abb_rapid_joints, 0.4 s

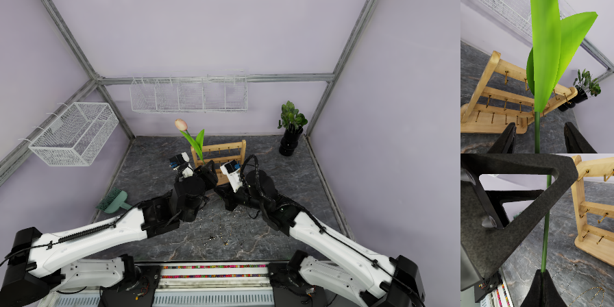R joints 44 62 45 -7 -18 17, 229 -18 254, 42 83 -36, 74 -55 -40, 4. L joints -64 77 60 -2 -51 -52, 291 19 306, 96 -19 -22, -2 -80 60, 46. Camera -51 -60 791, 64 -1 -77, -2 -100 0
T_ROB_R: MoveAbsJ [44.2,61.5,45.5,-6.7,-18.2,17.2], vmax, fine, tool0;
T_ROB_R: g_MoveTo 4.3;
T_ROB_L: MoveAbsJ [-63.6,77.0,60.4,-2.2,-51.0,-52.5], vmax, fine, tool0;
T_ROB_L: g_MoveTo 45.9;

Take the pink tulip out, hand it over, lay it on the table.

T_ROB_R: MoveAbsJ [42.2,56.8,42.7,-9.2,-16.7,17.6], vmax, fine, tool0;
T_ROB_R: g_MoveTo 0.0;
T_ROB_L: MoveAbsJ [-69.9,70.7,59.0,-12.0,-57.0,-57.4], vmax, fine, tool0;
T_ROB_L: g_MoveTo 46.4;
